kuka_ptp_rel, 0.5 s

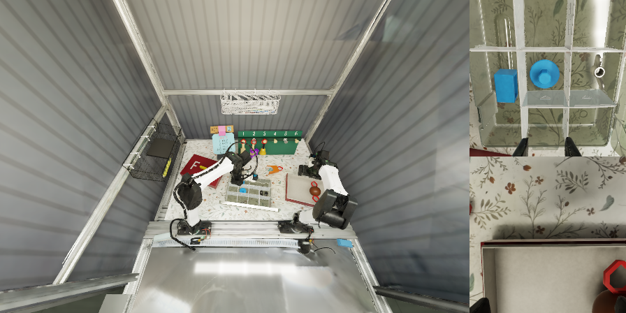R joints -24 79 60 -49 -4 -7, 291 -418 127, 37 -9 -93, -26 -96 -1, 90. L joints -47 104 94 -75 8 51, 228 27 145, -4 -15 -99, -99 15 2, 28. Camera -147 49 897, 61 1 -79, -1 -100 -2

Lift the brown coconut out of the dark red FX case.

R: PTP_REL {A1 -9.87, A2 7.62, A3 7.91, A4 -11.54, A5 2.00, A6 -8.33}
R: GRIP(89.9)
L: GRIP(27.3)
